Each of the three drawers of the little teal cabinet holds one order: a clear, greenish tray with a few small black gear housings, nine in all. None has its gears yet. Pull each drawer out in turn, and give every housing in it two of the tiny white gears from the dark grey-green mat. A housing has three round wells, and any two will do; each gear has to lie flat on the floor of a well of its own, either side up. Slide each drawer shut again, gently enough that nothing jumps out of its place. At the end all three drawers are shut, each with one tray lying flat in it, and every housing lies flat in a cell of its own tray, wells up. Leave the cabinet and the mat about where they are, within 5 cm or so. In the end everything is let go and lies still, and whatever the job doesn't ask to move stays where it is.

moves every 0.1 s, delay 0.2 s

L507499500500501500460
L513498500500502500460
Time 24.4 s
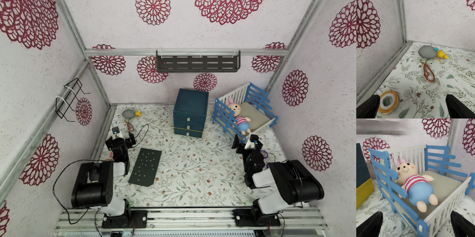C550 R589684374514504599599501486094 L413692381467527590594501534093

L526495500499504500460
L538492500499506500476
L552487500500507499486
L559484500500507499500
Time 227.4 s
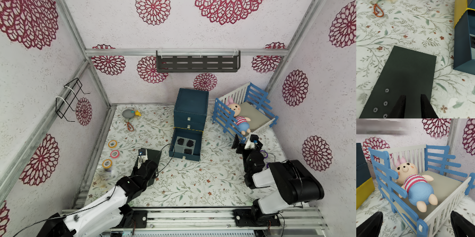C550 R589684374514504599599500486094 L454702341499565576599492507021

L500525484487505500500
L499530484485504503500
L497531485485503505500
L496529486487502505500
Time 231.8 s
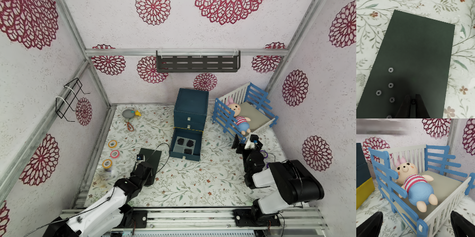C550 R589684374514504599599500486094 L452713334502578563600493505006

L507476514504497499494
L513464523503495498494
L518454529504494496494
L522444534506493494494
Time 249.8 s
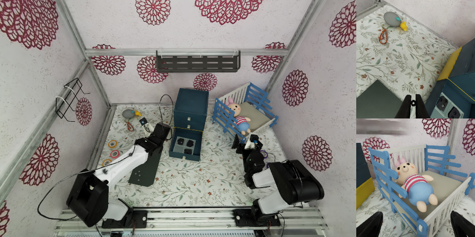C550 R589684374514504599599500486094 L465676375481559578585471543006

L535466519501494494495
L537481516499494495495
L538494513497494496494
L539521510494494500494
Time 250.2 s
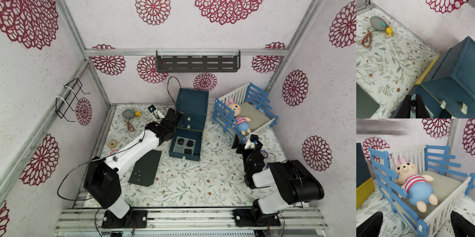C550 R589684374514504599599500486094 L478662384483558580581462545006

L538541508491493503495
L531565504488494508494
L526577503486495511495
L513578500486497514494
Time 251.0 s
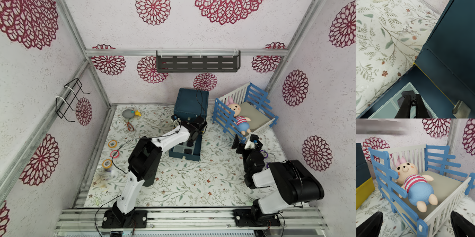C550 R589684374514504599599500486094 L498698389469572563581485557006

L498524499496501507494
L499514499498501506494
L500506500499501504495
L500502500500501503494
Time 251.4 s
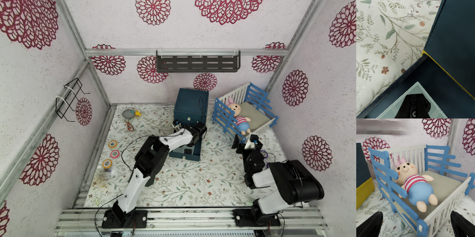C550 R589684374514504599599500486094 L497710388464574557582495557006

L501501500500501503495
L501502500500501503495
L501502500499501504495
L501503499499501504495
L501503499499501504495
L501502499500501503495
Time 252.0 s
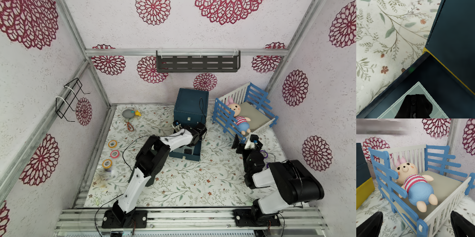C550 R589684374514504599599500486094 L497711388463574557582496558006

L501501499500501503495
L501504499499501504495
L500506498499501504495
L500507498499501504495
L500506499499501504495
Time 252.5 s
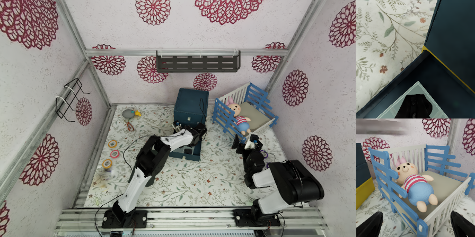C550 R589684374514504599599500486094 L497712388463574557582497557006

L499504499499501504495
L499504499499501504495
L500502499499501504495
L500502499499501504495
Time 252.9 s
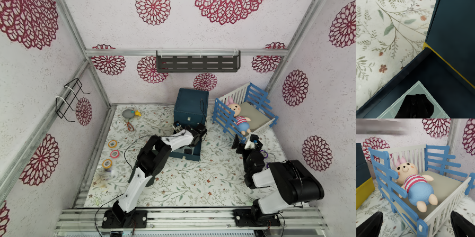C550 R589684374514504599599500486094 L497713388463574556582498557006

L500502499500501504495
L500501499500501503495
hold
L499499500
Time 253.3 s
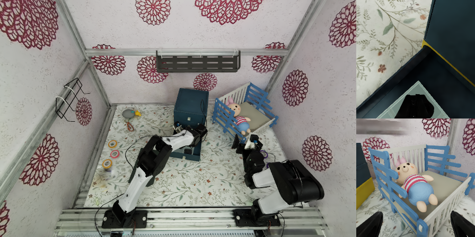C550 R589684374514504599599500486094 L497714388462573556582499557006

L499499500
hold
hold
hold
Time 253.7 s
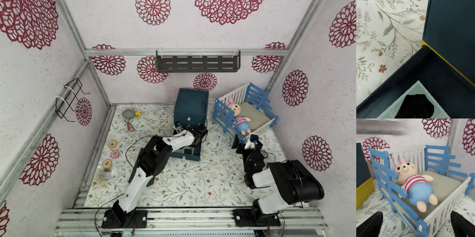C550 R589684374514504599599500486094 L497714388461573557583500556006

hold
L500500500500500500514
L501500500500500500509
L501500500500500500506
hold
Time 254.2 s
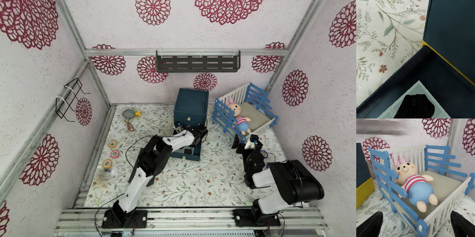C550 R589684374514504599599500486094 L497714388461573556583500556012

L501493500501500498500
L502486501502500497500
L503470503505499494500
L504454504508499491500
L500436502511499488500
L496423501513498484500
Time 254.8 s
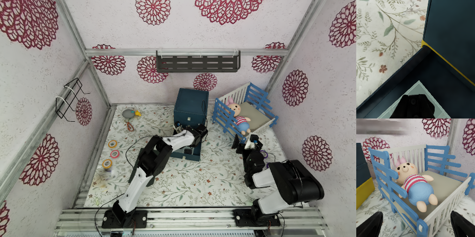C550 R589684374514504599599500486094 L497713388461573557583500556014

L480430495508501487506
L466447490502505491506
L452473484495510496500
L447488481492513499500
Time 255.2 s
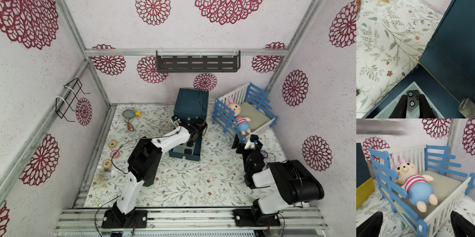C550 R589684374514504599599500486094 L495693387468570564582487555018

L451499476491517499500
L457503474492519498500
L462508471493521497500
L465511470494521497500
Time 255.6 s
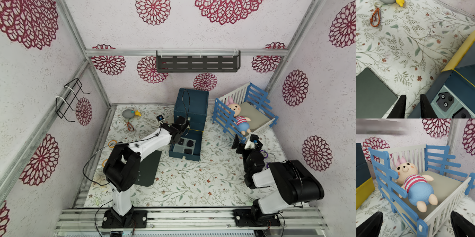C550 R589684374514504599599500486094 L475691379471576558587496549020

L469514467495522496500
L472516466495522495500
L475518464497524495500
L478518463499525495500
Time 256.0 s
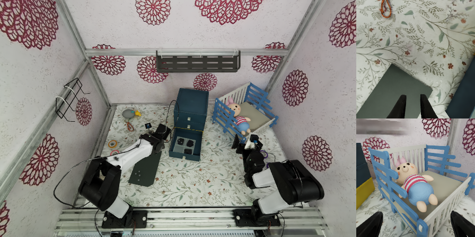C550 R589684374514504599599500486094 L458698365478582553594503535020

L483516465503528494500
L488512469506530494500
L495504479510532495500
L501497487512533496500
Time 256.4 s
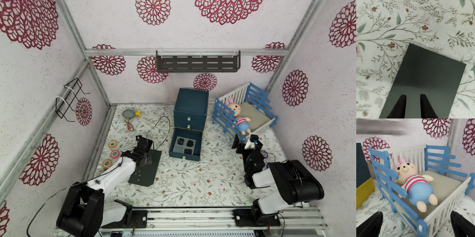C550 R589684374514504599599500486094 L446706350489586550599504516020

L506495494512533498500
L507497496512532499500
L510501497509527499500
L511503498506522498500
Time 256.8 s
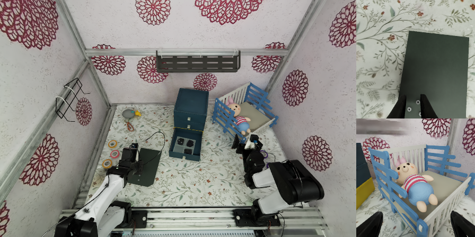C550 R589684374514504599599500486094 L441708342503583556599504489020

L513507499502516497500
L511512499498511496500
L509515498497507496500
L508512499497505496500
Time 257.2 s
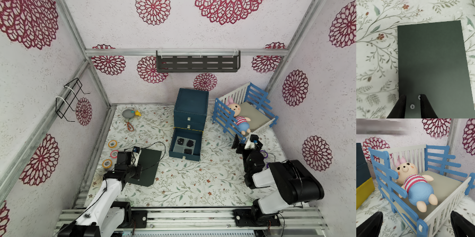C550 R589684374514504599599500486094 L441711340510584553597505475020

L508505502501503495500
L508500504503502495500
L507497506505502495500
L507497506505502495500
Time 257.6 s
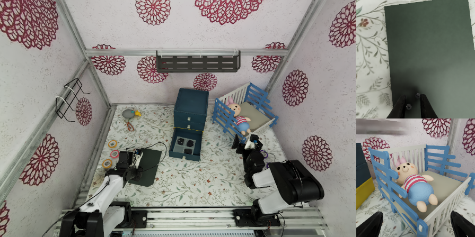C550 R589684374514504599599500486094 L441716337511589545596503472020

L507497506505502495500
L507498505504502495500
L507498505504502495500
L507498505504502495500
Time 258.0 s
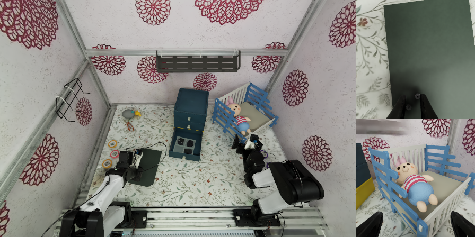C550 R589684374514504599599500486094 L441716337511589545596503471020

L507498505504501495500
L506497505505501495500
L506499505504501495500
L506501504503501495500
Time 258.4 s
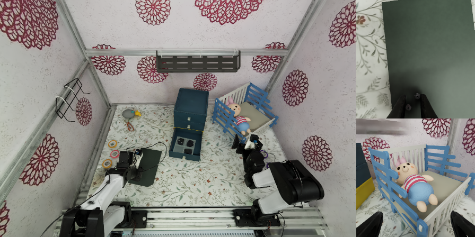C550 R589684374514504599599500486094 L441717337511589543596503471020

L507502503502501495500
L507501503502501495500
L507499504504501495500
L506498504504501495500
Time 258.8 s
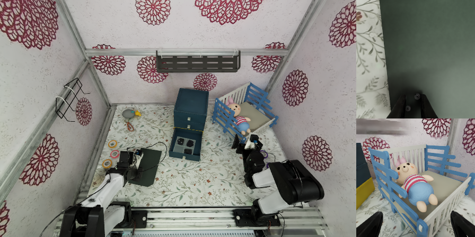C550 R589684374514504599599500486094 L441718337510590542596502471020

L506498504504501495500
L507498504504501495500
L507498504504501495500
L506498504504501495500
L504498503503501496500
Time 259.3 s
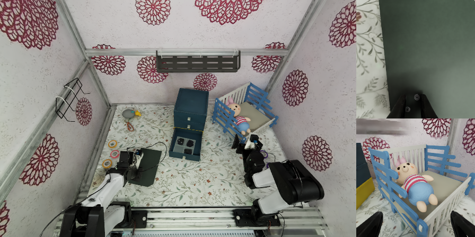C550 R589684374514504599599500486094 L442718337511590542596502471020

L503498502502500498500
L502498501
L501499501
hold
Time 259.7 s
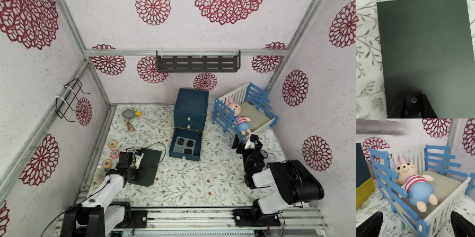C550 R589684374514504599599500486094 L443718337515589544596499471020

hold
hold
hold
L500500500499500500480
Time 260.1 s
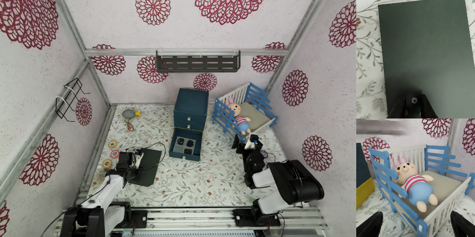C550 R589684374514504599599500486094 L443718338515588545596499471020

L500499500499500500480
L500499500500500500494
L500499500500500500494
L500495502502500500494
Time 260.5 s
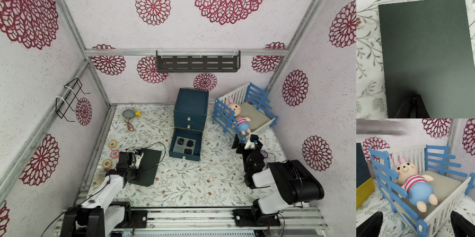C550 R589684374514504599599500486094 L443718338515588545596499471006

L500491504504500500494
L500482508509500500494
L500475510512500500494
L501474511512501499494
L502476511510501499494
L508474518507504499494
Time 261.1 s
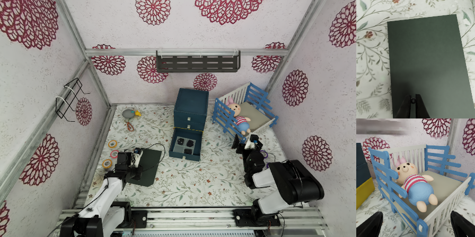C550 R589684374514504599599500486094 L443713340515583553596502471006

L513467526506506499494
L522454538508509499494
L528448544509511499494
L535443547510513499494
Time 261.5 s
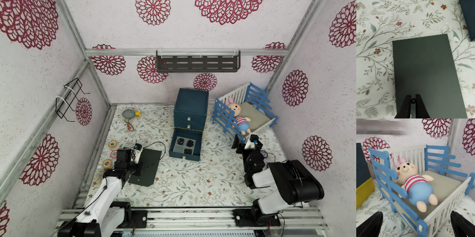C550 R589684374514504599599500486094 L445705346517579559595503468006

L539441548510514499494
L544442546510515500494
L547443544510515500494
L553448540509516500494
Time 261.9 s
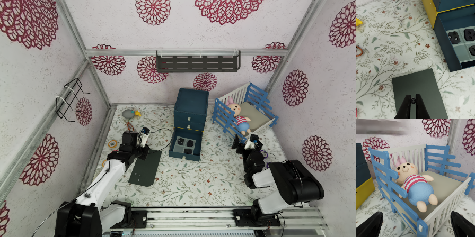C550 R589684374514504599599500486094 L456687362526572564590506457006

L556450538508516500494
L562460532507517500494
L565468528505518500494
L566489518502518502494
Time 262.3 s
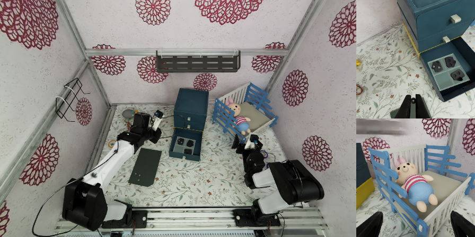C550 R589684374514504599599500486094 L474670377538565566582510444006

L565504512499518503494
L562529502494518506494
L559545498491517508494
L549560494488514509494
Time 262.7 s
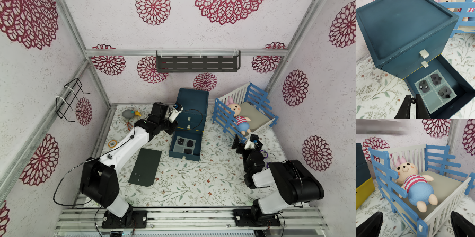C550 R589684374514504599599500486094 L496667383549565559570511429006

L540569492487512510494
L523567495487506509494
L511563500488502508494
L503551502490500507494
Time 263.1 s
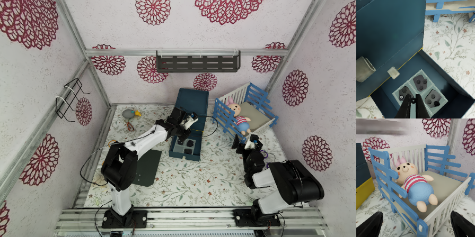C550 R589684374514504599599500486094 L512688381549577541558506419006

L500543502492500506494
L500531502494500504494
L499524501495500503494
L500513502497500502494
